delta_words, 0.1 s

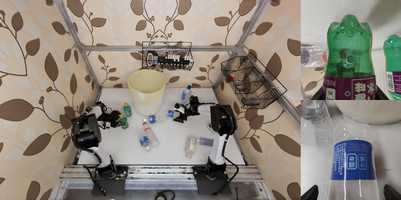R 198 862 536, -75 64 18, 25 3 97, 86. L -202 794 452, 75 64 19, -25 1 97, 57. Camera 891, -1 78 63, 100 1 0

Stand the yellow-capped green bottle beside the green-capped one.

R left 2 down 2 away 5 tipaway 1 cw 1 tipright 1 close 3 L left 2 down 2 near 2 tipaway 0 close 6
